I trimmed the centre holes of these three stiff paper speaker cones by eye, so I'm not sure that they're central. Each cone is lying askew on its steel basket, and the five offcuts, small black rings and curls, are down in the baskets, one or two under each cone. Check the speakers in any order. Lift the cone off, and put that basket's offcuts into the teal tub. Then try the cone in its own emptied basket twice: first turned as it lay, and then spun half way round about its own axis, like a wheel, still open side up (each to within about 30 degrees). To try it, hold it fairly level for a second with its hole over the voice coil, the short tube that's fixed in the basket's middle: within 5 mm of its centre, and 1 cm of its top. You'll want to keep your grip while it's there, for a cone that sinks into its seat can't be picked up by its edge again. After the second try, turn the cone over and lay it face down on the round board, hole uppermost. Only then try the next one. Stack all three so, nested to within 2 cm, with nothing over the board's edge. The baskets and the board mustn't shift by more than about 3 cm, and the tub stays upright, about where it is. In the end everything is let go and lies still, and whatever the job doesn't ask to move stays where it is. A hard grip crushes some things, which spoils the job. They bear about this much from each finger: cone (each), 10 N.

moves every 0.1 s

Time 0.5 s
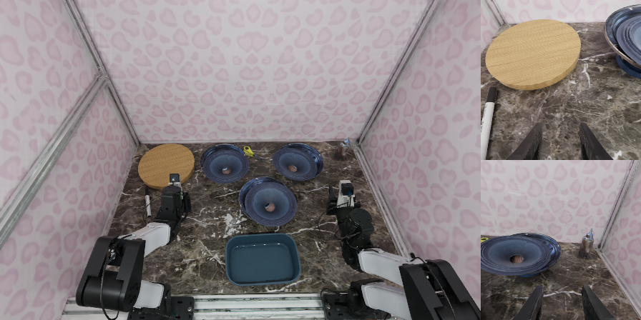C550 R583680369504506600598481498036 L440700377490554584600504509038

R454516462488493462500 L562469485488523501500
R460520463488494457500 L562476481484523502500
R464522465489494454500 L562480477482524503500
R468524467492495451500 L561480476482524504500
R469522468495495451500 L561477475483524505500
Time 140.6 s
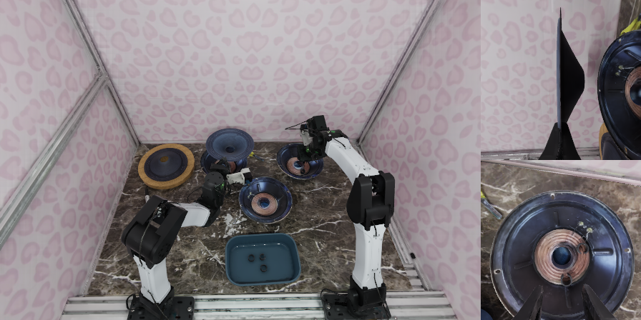C550 R566694417493589546598499517037 L483676401511505599499600495002

L499502500
L499502500
L499502500
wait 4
R506514493492495496500
R512529486484489492500
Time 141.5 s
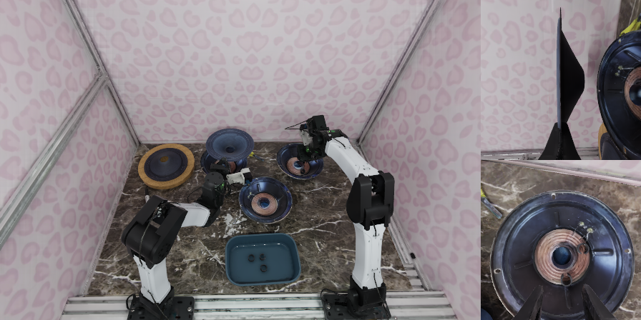C550 R566694417493589545598498520037 L483676401511505599500600495002

R514539484481488491500
R514544480481489491500
R513540482486493493500
R510531488491496496500
R507519493495498497500
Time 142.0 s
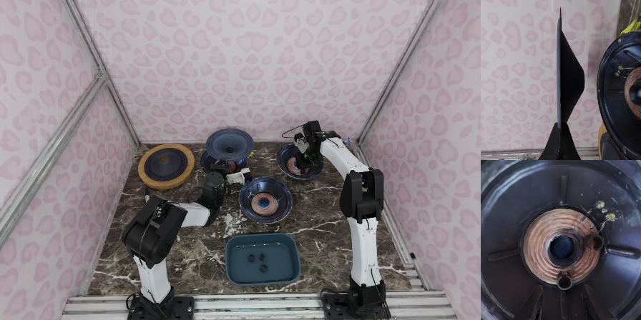C550 R567706414495595530595495531037 L483676401511505599500600495002

R507515494496500498500
R507513494497500498500
R507511494497501498500
R507511494497501498500
R507508494497501499500
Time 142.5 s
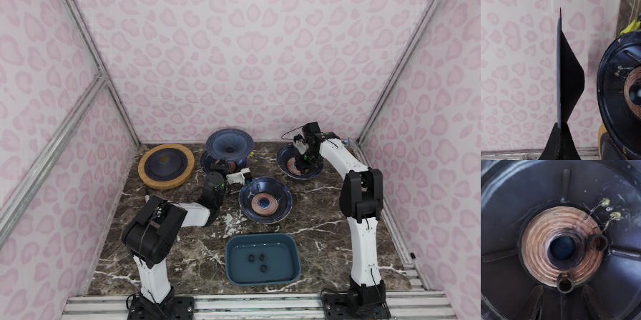C550 R567708414496596529595494532037 L483677401511505599500600495002

R507507495497501499500
R506505496
R504503498
R501503497
R500502498
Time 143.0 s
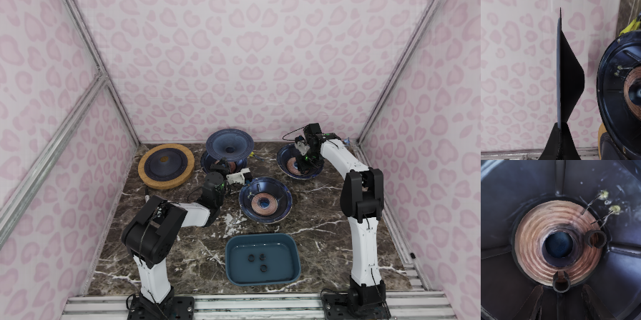C550 R569709413496596528595495531037 L483677401511505599500600495002

R500502498
R500502498
R500501498
R500501499
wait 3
R500505500
R500510500
R499513500
R498513503
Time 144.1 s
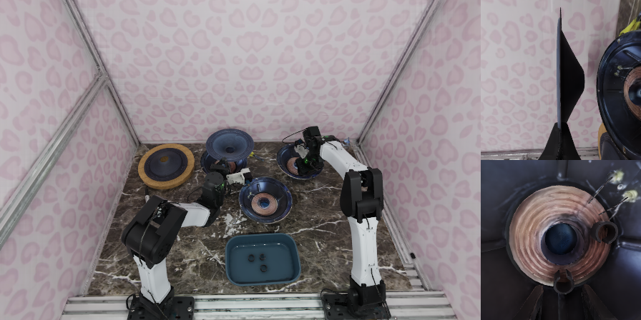C550 R569713411497597525595495532037 L483677401511505599500600495002

R498507506
R498502507503500501500
R499500506
R499499505
R498499504502500501477
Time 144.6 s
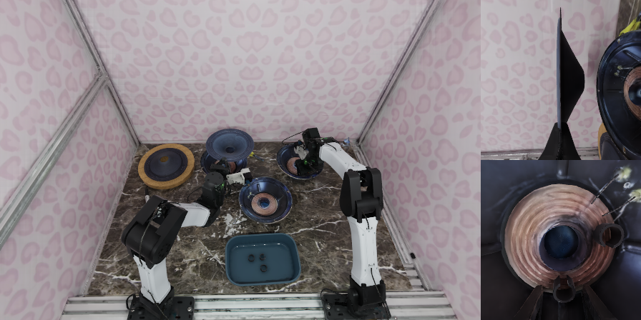C550 R569715412497597525595495532032 L483677401511505599500600495002

R499499504502500501477
R499499503502500500488
R499499502
R499499502501500500495
R500499502501500500495
R500475499501495500506
R500452497502490500500
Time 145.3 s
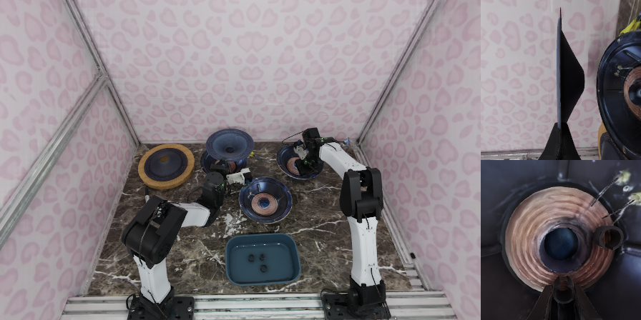C550 R569714412497597526594494533019 L483677401511505599500600495002

R494437487502485501500
R488429478503482502500
R483442463502482502500
R479454456502483502500
R476470451501485502500
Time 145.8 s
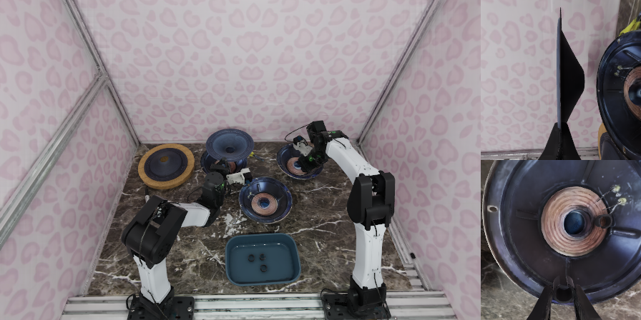C550 R567699403493596526587494549019 L483677401511505599500600495002

R473480454501485502500
R473483458503486503500
R474481461505487504500
R480479473506491504500
R479478474506491504500
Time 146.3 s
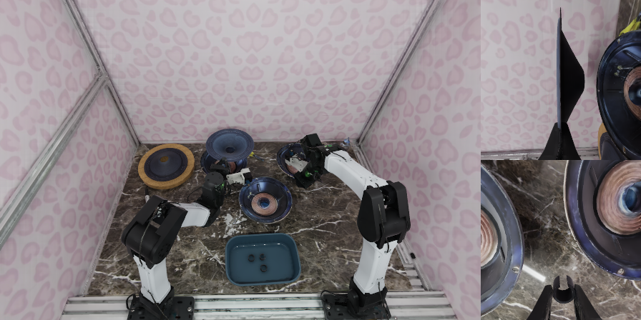C550 R559699386489597523578495562019 L483677401511505599500600495002

R478480472506490504500
R476483462504489504500
R479482470504491504500
R479481472504491504500
R479483470504491504500
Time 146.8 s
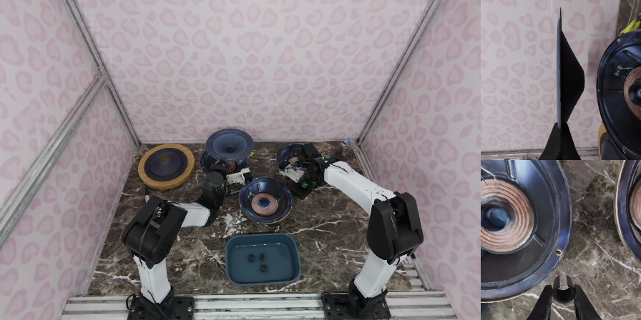C550 R552699374485596523571494570019 L483677401511505599500600495002

R477485461503489504500
R481484468503491504500
R481483469504491504500
R481485467503491503500
R478488459503490503500
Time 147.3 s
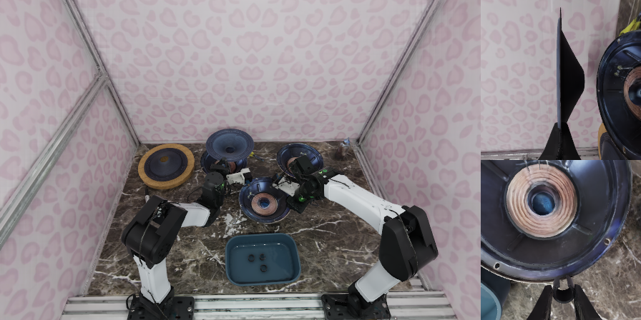C550 R545698360482596522561494579019 L483677401511505599500600495002

R483487469503493503500
R485487471503494503500
R484487470503494503500
R482489462502492502500
R485488469502494502500
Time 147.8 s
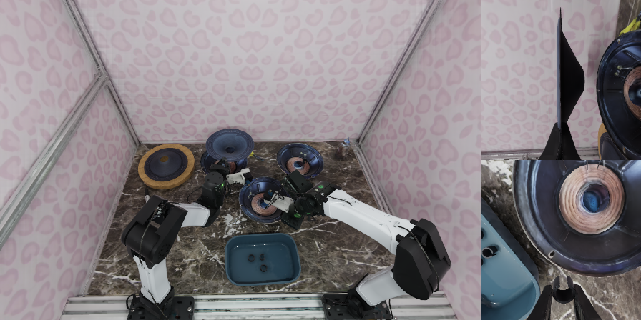C550 R537698346478595520549493587019 L483677401511505599500600495002

R487488470502495502500
R487490468502495502500
R484491461502493502500
R487489469502495503500
R487492471502495503500
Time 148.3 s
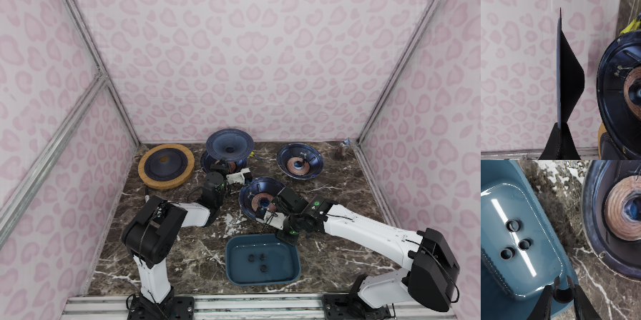C550 R530698333475595518539493592019 L483677401511505599500600495002

R487496470502494503500
R486498469502494502500
R487509474502492503500
R490518482502493504500
R494516490502495504500
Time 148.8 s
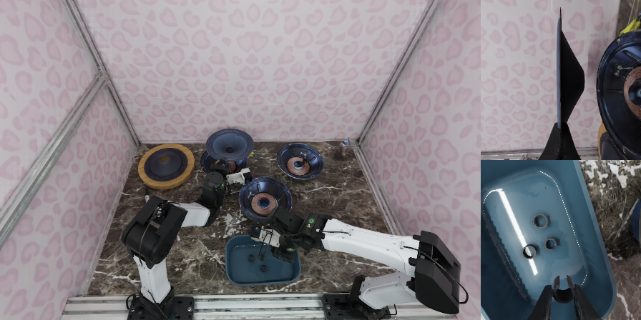C550 R527705322474596514528493596019 L483677401511505599500600495002

R493515497502495504500
R491513503503495505500
R493517504503495504500
R495518502501496503500
R493508502501497503500
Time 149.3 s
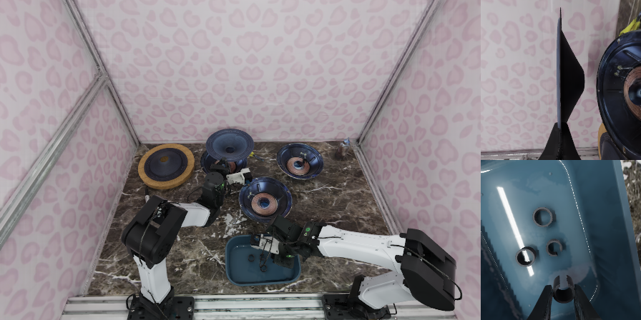C550 R527714321473595515523492597019 L483677401511505599500600495002

R492504503501498504500
R493503502501499504500
R496506500
R497506499
R497505500
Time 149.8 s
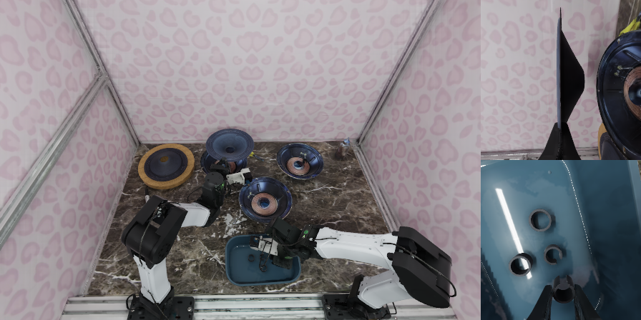C550 R526718322471594516523491597019 L483677401511505599500600495002

R496504500
R497505500
R497503500
R497500499
R497497499
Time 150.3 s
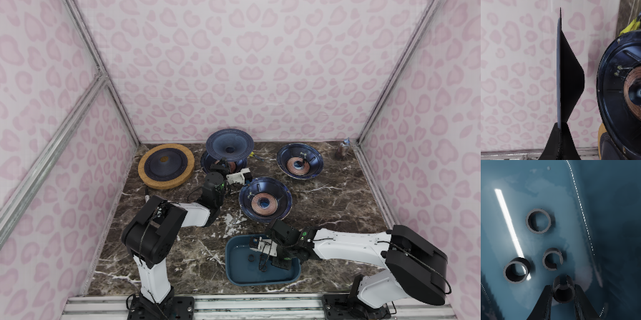C550 R526720322470594516523490597019 L482677401511505599500600495002

R498496499
R498497499
R499497498
R499497498
R499497499
R499497499
